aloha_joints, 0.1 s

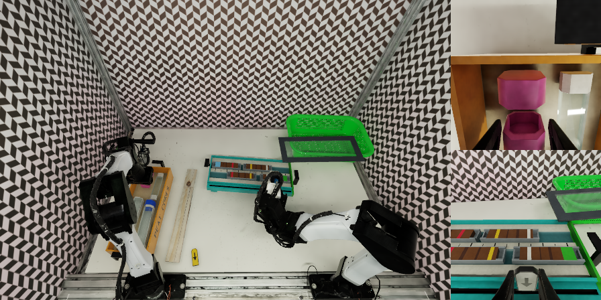R joints 55 91 34 28 57 25, 316 -92 139, 96 -9 -27, -9 -100 0, 21. L joints 18 105 74 -46 6 21, 373 404 72, 24 -3 -97, -8 -100 1, 44. Camera -129 80 883, 63 -1 -77, -1 -100 1
[0.307, 1.832, 1.294, -0.795, 0.108, 0.359, 0.48, 0.964, 1.588, 0.599, 0.492, 1.001, 0.433, 0.23]

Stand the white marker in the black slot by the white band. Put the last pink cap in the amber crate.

[0.305, 1.789, 1.406, -0.930, 0.105, 0.354, 0.48, 0.962, 1.588, 0.580, 0.520, 1.004, 0.424, 0.10]
